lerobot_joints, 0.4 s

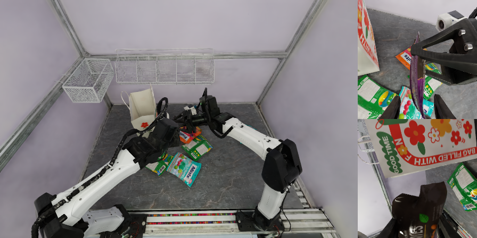R joints 31 109 91 -14 -51 70, 374 66 241, 7 94 -35, -14 -33 -93, 50. L joints -44 76 71 -38 -18 -40, 310 80 250, 72 -27 -65, -6 -95 32, 44. Camera -47 58 792, 64 -1 -77, -2 -100 0
{"right_j1.pos": 30.5, "right_j2.pos": 109.3, "right_j3.pos": 90.6, "right_j4.pos": -14.3, "right_j5.pos": -50.7, "right_j6.pos": 69.7, "right_grip.pos": 52, "left_j1.pos": -44.0, "left_j2.pos": 75.5, "left_j3.pos": 71.1, "left_j4.pos": -37.5, "left_j5.pos": -18.3, "left_j6.pos": -39.9, "left_grip.pos": 46}

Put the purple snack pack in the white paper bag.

{"right_j1.pos": 30.5, "right_j2.pos": 109.3, "right_j3.pos": 90.6, "right_j4.pos": -14.5, "right_j5.pos": -50.7, "right_j6.pos": 69.7, "right_grip.pos": 48, "left_j1.pos": -43.1, "left_j2.pos": 76.6, "left_j3.pos": 71.0, "left_j4.pos": -35.8, "left_j5.pos": -17.7, "left_j6.pos": -38.9, "left_grip.pos": 37}
